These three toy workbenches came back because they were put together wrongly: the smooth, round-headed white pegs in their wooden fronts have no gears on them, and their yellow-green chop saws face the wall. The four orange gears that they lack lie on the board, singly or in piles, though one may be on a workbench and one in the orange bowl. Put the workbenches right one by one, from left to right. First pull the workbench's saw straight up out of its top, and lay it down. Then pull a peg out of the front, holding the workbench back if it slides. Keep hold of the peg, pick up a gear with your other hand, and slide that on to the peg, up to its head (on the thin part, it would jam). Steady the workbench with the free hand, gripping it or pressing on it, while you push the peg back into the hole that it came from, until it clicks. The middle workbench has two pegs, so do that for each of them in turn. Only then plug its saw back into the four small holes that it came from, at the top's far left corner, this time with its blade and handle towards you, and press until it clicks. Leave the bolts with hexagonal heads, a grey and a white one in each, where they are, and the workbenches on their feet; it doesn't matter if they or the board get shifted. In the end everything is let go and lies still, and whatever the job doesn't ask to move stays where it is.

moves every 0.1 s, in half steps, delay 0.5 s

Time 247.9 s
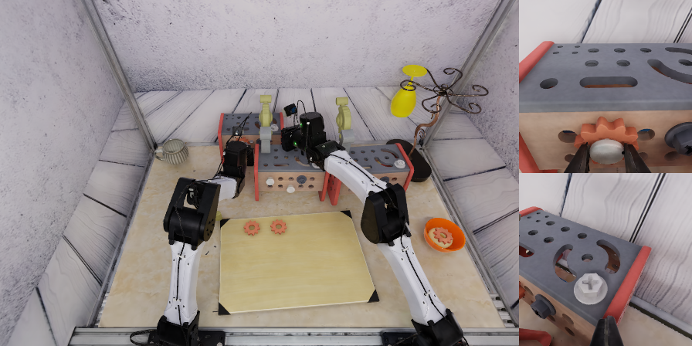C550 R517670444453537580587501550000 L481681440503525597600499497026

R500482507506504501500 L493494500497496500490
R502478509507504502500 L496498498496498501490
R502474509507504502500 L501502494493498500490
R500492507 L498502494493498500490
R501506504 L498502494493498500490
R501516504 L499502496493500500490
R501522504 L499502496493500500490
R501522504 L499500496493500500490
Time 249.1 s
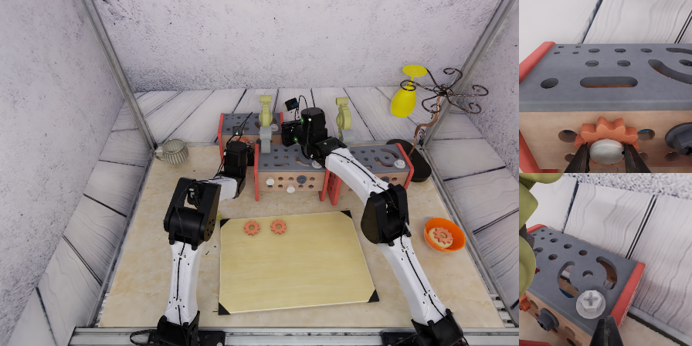C550 R517664444453532582587501550000 L481681440502525597600499498026

R500510500 L499500496493500500490
R499506498 L499500496493500500490
L499500496493500500490
L499500496493500500490
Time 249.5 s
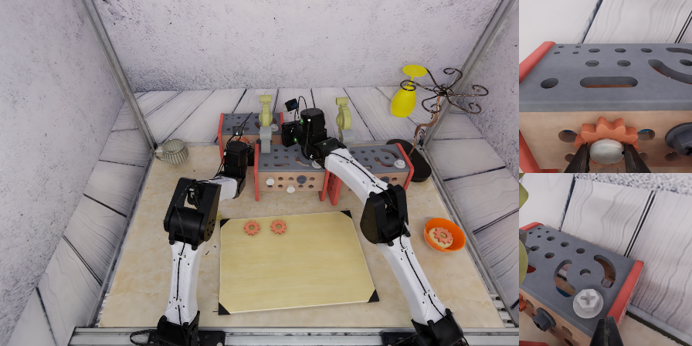C550 R517665445454533582587501548000 L481681440502525597600499499026

L499500496493500500490
L499500496493500500490
L499500496493500500490
R500494500 L499500496493500500490
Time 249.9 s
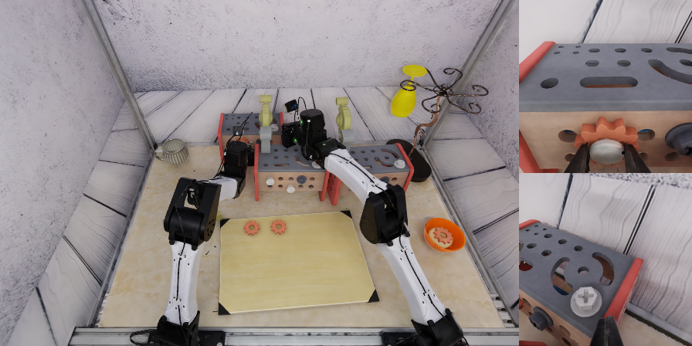C550 R518666445455534583588500548000 L481681440501525597600499499026

R500492500 L499500496493500500490
R500490500 L499500496493500500490
R500490500 L499500496493500500490
R500490500 L499500496493500500490
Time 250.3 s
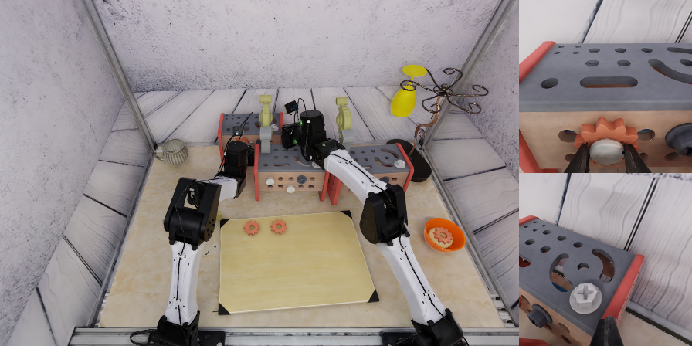C550 R518667445455535582588500548000 L481681440501525597600499499026

R500490500 L499500496493500500490
R500490500 L499500496494500499490
R500490500 L499500496494500499490
R500488497 L499500496493500500490
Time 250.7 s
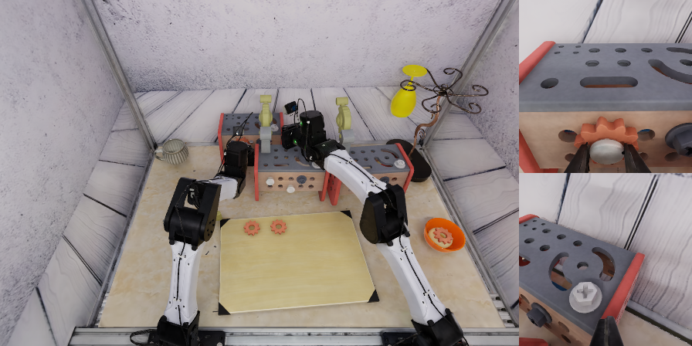C550 R518668445455535582588500548000 L481682440501525597600500499026

R502486496 L499500496493500500490
R506476488 L495500496493500500490
R512462479 L490500497493500500490
R523440458499500498500 L478500497493498500490
R531422442496500498500 L468500497490496500490
R543402423496502498500 L449500498490496500490
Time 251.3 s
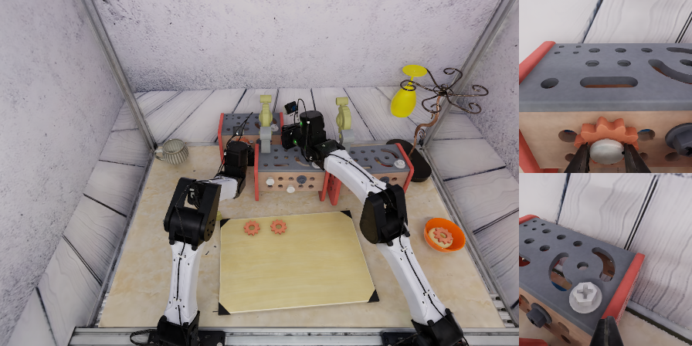C550 R518668445455535582588500548000 L481682440501525597600500499026

R550390410496504498500 L430502497490494500490
R559406399494504495500 L409500498490492500490
R563426396491506494500 L386502497491490502490
R559458401487506492500 L366502497491488502490
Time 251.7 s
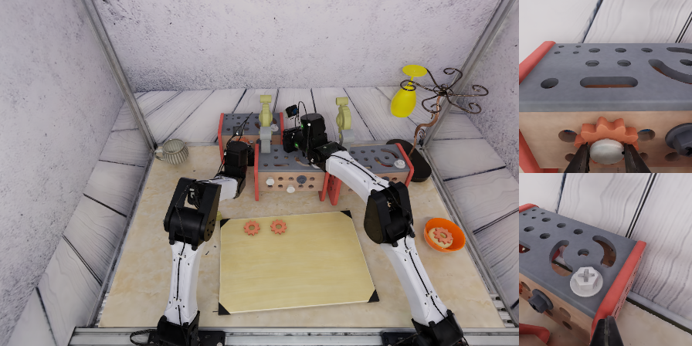C550 R520670440456540580588501548000 L481682440501525597600500499026

R555480409487506492500 L350504496492486503490
R543492433490504493500 L339506495494482505490
R531496452491504494500 L330510489495480506490
R518492474495502496500 L337510472495478506490
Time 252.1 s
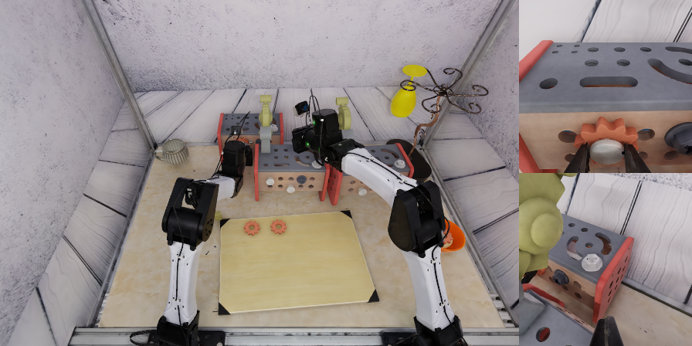C550 R528656425457543580588501547000 L479681440506527596600498495026

R512492483 L347510452495478506490
R510490487 L371506427496478508490
R508488487 L411502404496486505490
R508488487 L451502390495492504490
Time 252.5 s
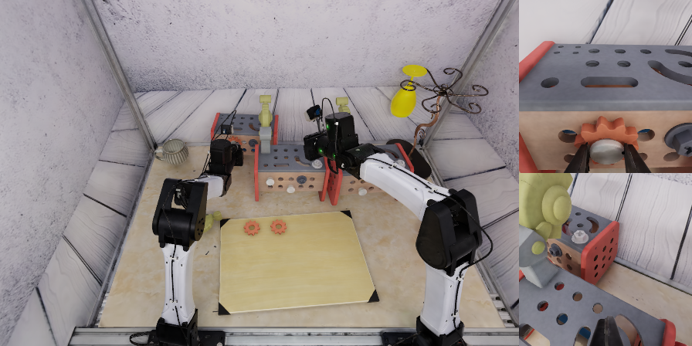C550 R534654414460548578589500546000 L471680439513527595599496488026

R507486490 L475500389
R505488494 L485500392494502502490
R503494498 L490500393494506502490
L491500400496508501490
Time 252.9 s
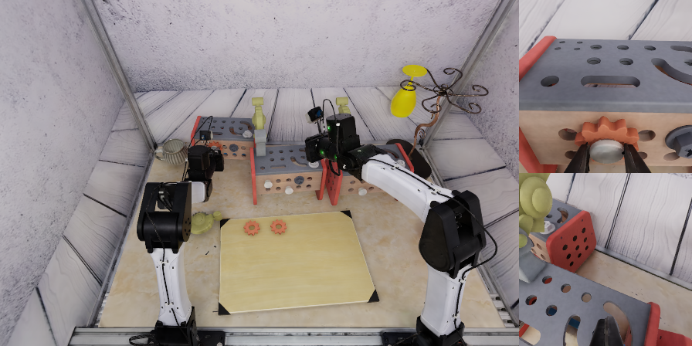C550 R535655414460549577589500545000 L453682430505528596600498495026

L490500406496510501490
L491498414497510500490
L493498420497512500490
L498498430497512500490
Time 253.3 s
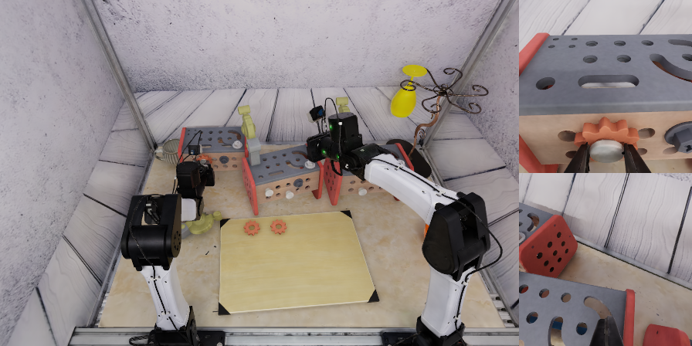C550 R536653412461549578589500545000 L448682416501528596600499499026

L508498437497516500490
L526498451496520498490
L537498463498524497490
L543496473498524497490
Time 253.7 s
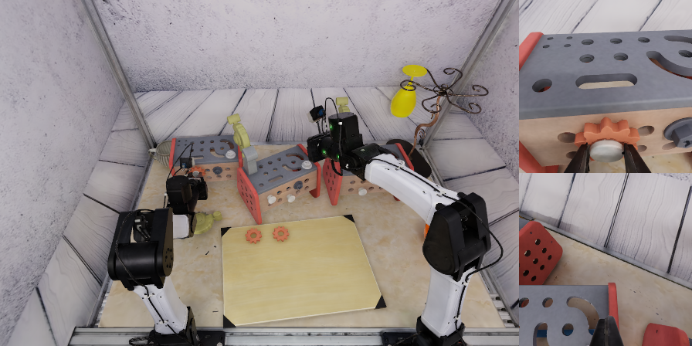C550 R536653412461550577589500545000 L442682401498528596600500502026

L545496479498524497490
L544498482498524497490
L545498484498524497490
L545496484498524497490
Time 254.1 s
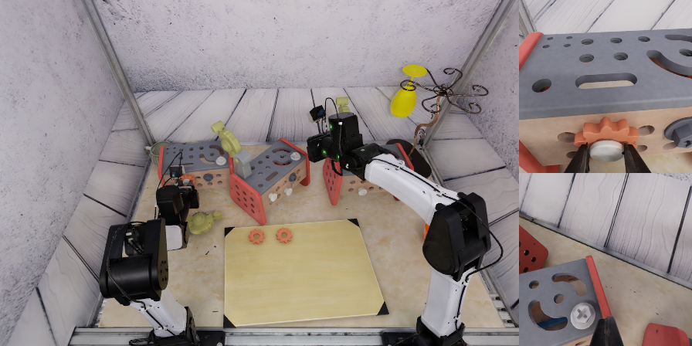C550 R536653412461550577589500545000 L437682395494529596600501506026

L545496484498524497490
L543498488498524497490
L541498495499522496490
L536498498501520494490
L534498499502518496490
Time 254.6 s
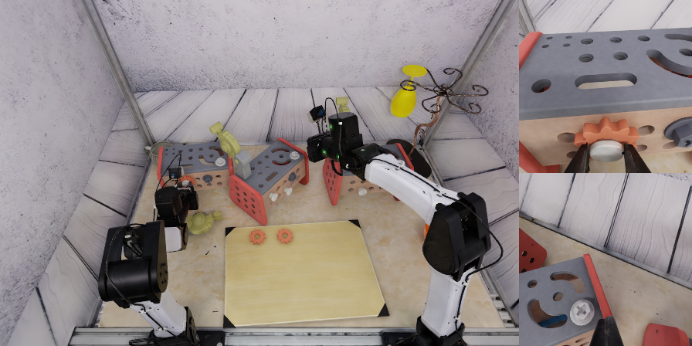C550 R536653412461550577589500545000 L437682394494529596600501505026

L533498501502516496490
L531498502502516496490
L528498501502514496490
L524498502500512497490
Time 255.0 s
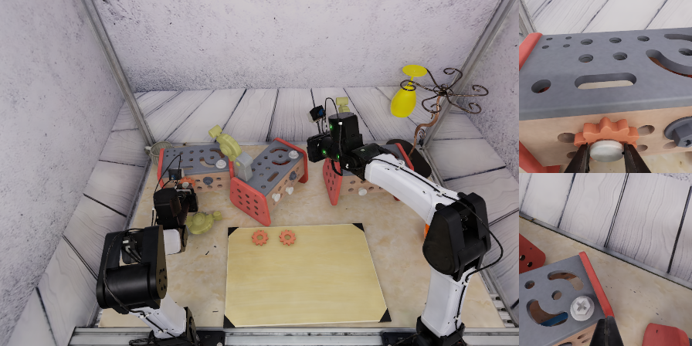C550 R536653412461550577589500545000 L437682392496530595600502504026

L518498501500508497490
L512498503
L507498502
L502498503
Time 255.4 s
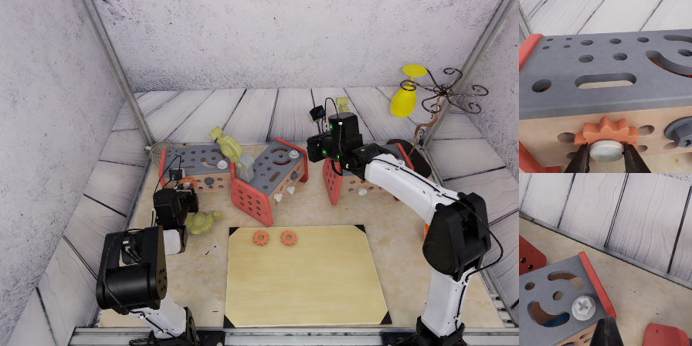C550 R536653412461550577589500545000 L439682392500530595600501500026

hold
L494498502
L494498502
L494498502
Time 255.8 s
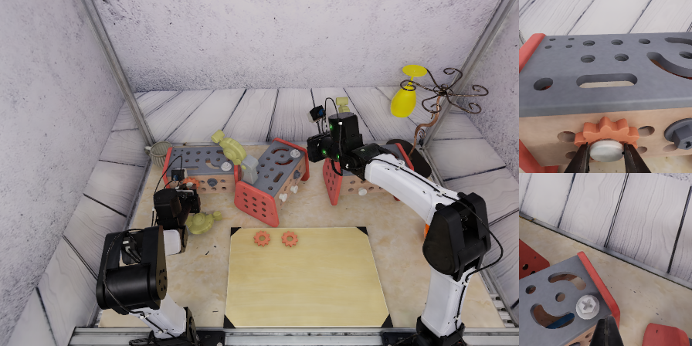C550 R536653412461550577589500545000 L441682392504530595600500496026

L494498502
L494498502
L494498502
L494498502
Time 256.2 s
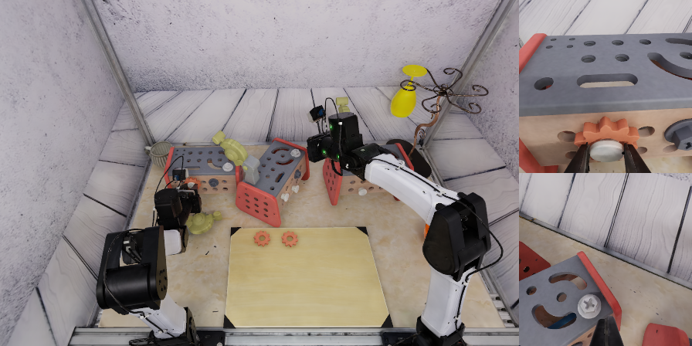C550 R536653412461550577589500545000 L442682392505530595600499495026

R496508495500498500528 L494498502
R492514489501494502528 L494498502
R484536462501484502519 L494498502
R477550435502472503500 L496498501
R472550399508460507500 L496498501
R468530379517452512500 L496498501
R461518367523446518500 L496498501
R451512364527444520500 L496498501
R439524368527444520500 L496498501
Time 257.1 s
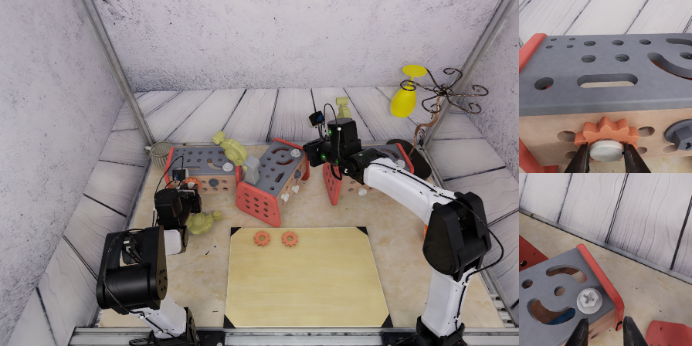C550 R536664409460553574588501547027 L442682392505530595600499495026

R433536370527444520500 L496498501
R431538387526450518500 L496498501
R432536401526454518500 L496498501
R435524439522464516500 L496498501
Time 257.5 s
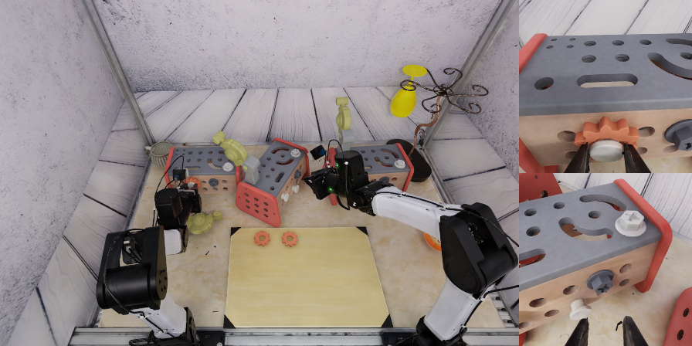C550 R536677391446553566579503562027 L442682392504530595600499495026

R439528465517474512500 L496498501
R449520488512484509500 L496498501
R456512498510488507500
R468502501508492507500
